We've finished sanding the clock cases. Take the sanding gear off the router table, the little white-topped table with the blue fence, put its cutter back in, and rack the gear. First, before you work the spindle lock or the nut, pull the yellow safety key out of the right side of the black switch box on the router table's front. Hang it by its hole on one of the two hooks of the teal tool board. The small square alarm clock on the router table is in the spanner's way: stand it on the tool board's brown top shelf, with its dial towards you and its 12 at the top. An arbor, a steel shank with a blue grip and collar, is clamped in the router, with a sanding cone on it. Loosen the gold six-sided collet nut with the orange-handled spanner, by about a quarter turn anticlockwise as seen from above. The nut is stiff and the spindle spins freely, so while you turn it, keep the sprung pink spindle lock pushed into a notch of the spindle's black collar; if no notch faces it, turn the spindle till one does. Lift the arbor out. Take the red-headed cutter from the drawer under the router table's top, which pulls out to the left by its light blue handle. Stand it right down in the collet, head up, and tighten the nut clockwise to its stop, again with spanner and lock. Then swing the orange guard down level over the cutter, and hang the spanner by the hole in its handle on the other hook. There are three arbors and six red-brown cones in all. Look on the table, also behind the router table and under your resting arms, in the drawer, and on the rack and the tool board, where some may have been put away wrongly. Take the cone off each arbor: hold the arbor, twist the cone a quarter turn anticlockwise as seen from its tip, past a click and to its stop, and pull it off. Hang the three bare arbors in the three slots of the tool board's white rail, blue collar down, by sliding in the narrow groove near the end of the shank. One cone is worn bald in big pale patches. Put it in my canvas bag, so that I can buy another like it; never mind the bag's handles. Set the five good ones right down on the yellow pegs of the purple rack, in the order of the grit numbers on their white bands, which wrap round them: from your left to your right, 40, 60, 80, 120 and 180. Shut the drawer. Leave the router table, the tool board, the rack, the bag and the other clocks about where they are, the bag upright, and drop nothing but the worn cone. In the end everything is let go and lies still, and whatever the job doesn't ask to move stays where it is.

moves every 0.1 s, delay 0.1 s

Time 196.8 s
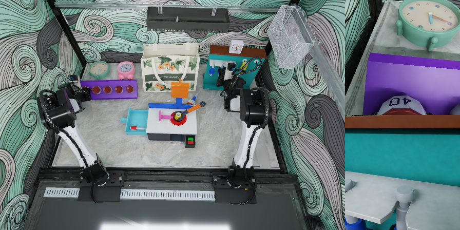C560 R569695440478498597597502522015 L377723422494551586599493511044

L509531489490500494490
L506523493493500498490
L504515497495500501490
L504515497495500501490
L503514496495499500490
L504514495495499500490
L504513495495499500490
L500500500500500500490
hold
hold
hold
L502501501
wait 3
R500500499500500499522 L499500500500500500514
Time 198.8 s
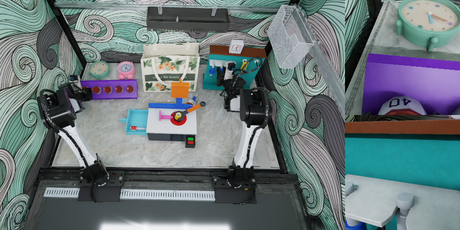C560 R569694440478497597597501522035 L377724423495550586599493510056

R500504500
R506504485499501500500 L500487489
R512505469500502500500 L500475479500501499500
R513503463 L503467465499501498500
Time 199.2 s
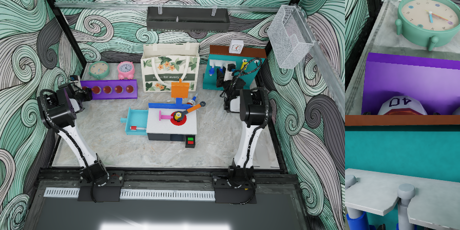C560 R569697437478499597597502522035 L377724422495551586599493510056

R514490466502502499500 L504461457499501497500
R506477484505500499500 L507467451494494489500
R496471497507498499500 L512480447488487480500
R495473504507498499500 L529492444481482469500
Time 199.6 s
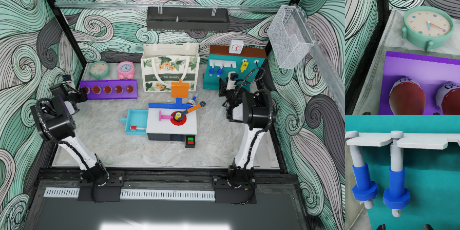C560 R573701428480503598598503520035 L377711411492551586599491514056

R496479504505498499500 L543498442477478461500
R497479504505498499500 L556497443474476455495
R497479504505498499500 L567495445472475452494
R497479504505499499500 L574497444467473452492
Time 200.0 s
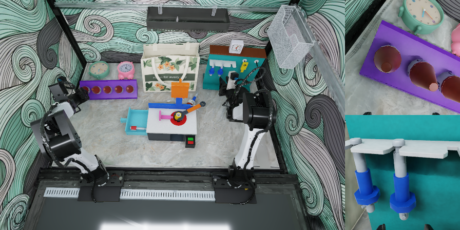C560 R572700428480502598598503520035 L388704399496564577586464535053

R498480504505499499500 L576495443464471453500
R498482503504499499500 L578499441459470458494
R498488501 L578504436454469461500
R499496500 L576504434450469469495
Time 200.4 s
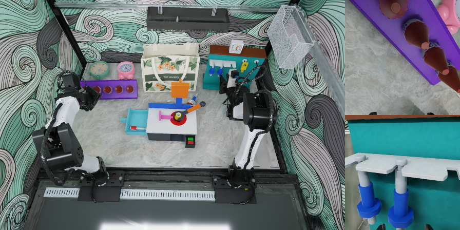C560 R572696429479498598598501521035 L413699389514581557556446563045

L573502433447468475500
R500504500 L568504434445468485500
R500503500 L564507433444468493500
R500503500 L549512439449470502500
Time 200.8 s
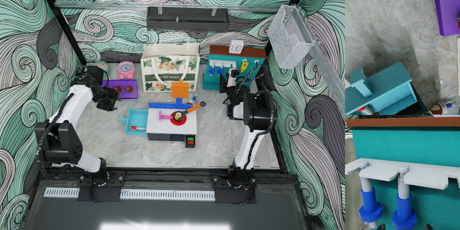C560 R572695429478498598598501522035 L439697379528593524528468590041

L536514446454472508500
L517514457464477511500
L507513467473483512500
L498507473482489509500
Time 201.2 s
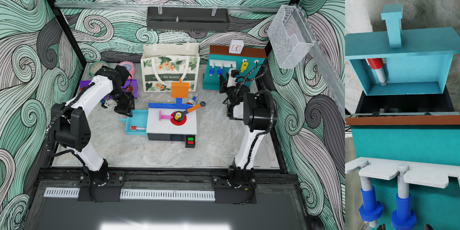C560 R572695429478498598598501522035 L455701370524597494510504599041

L494501477487493507500
L492498479490495505500
L493497480491497505500
L493498480492498504500
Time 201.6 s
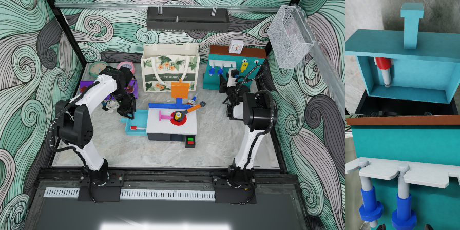C560 R572695429478498598598501522035 L455703369522597489503510599041

L493498481492498504500
L494498482492499504500
L495498484494500503500
L497498488496500502500
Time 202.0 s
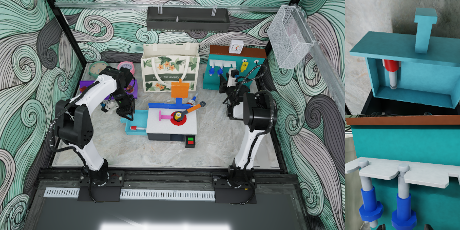C560 R572695429478498598598501522035 L454703367520597485501515599041

L498498493
L499498497
L499499499
hold
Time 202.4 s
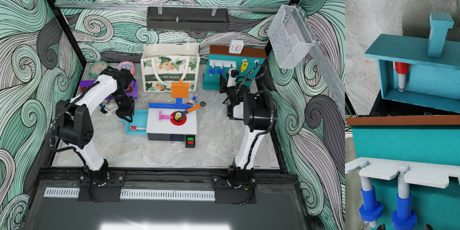C560 R572695429478498598598501522035 L454703364518597482501518598041

hold
hold
hold
hold
hold
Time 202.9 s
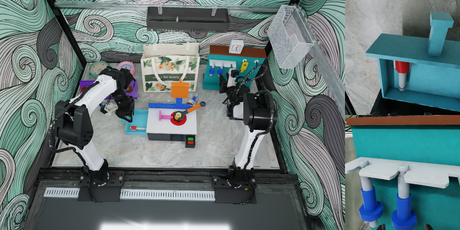C560 R572695429478498598598501522035 L454702364519597483501518598041

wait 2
L500512500501501506500
L500523501503502513500
L501531499503502515494
L502535500503502514494
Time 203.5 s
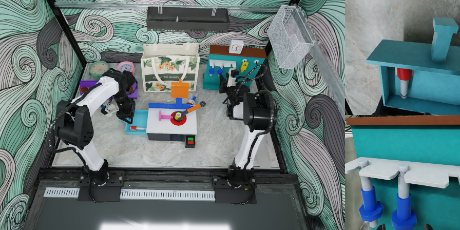C560 R572695429478498598598501522035 L454705363512598483502517598040

L500532501501500509500
L499528501500499506500
L500519503500499503500
L501513504
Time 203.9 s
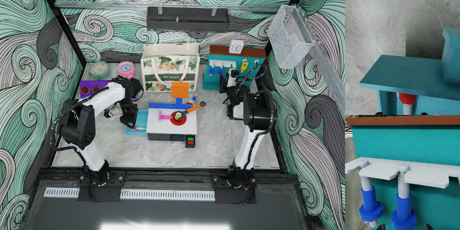C560 R572695429478498598598501522035 L454713361503599483503517599036

L502509504
L502508502
L501508501
L501508501
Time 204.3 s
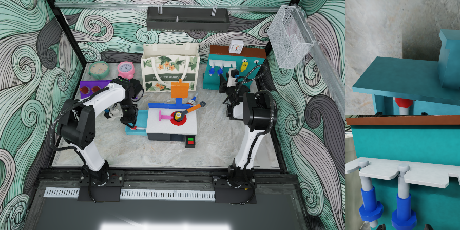C560 R572695429478498598598501522035 L454714361503599485503515599036

L501507501
L500504500
hold
hold
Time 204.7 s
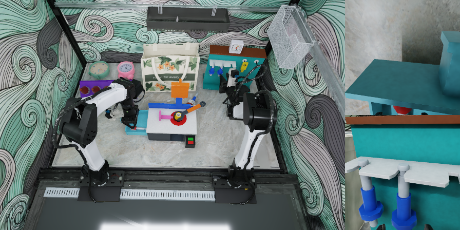C560 R572695429478498598598501522035 L454716362502599483502517599036

hold
L501503500
L501505500
L501507500
L501508500
L501509500
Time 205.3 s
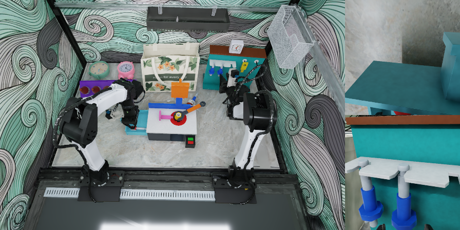C560 R572695429478498598598501522035 L454717361502599483502517599036

L501509500
L501509500
L501509500
L501509500
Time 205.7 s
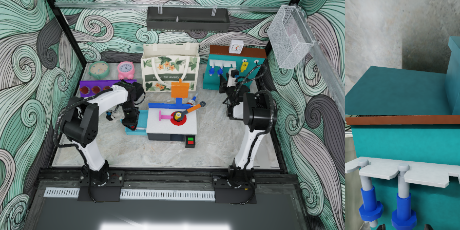C560 R572695429478498598598501522035 L454720361501598483502517598036

L501509499
L501509499
L500507499
L501504500
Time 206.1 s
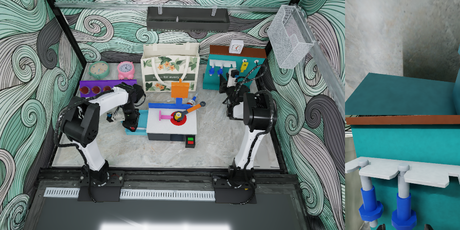C560 R572695429478498598598501522035 L454722360501598483502517598036

L501502501
hold
hold
hold
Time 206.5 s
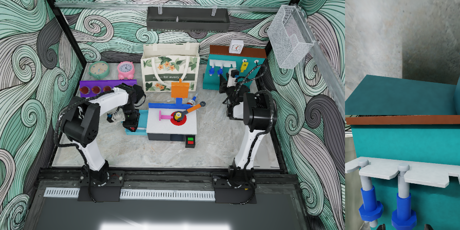C560 R572695429478498598598501522035 L454723360502599483502517599036

hold
L500501500500499500465
L500500500500499500465
L500500500500499500476
L500500500500499500476
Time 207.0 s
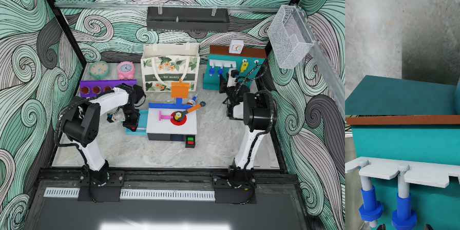C560 R572695429478498598598501522035 L454723360502599483502517599025

L500500500500500500476
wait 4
R497507492496498498500 L499481498
R493514485492496496500 L498462497
R487514475489493494500 L499449498501501499490
R483503469489490494500 L500442499503501498490
R477490461491487493500 L499452499508508495490
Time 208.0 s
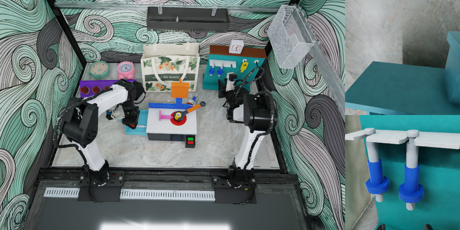C560 R570702424475508597597501525035 L455716362502599484502516599025

R473488456491484493500 L499465498511514492490
R471493451490482493508 L503470500518522490490
R470498449489481493508 L508471503523527488490
R470502448489481493508 L516467510531534488490
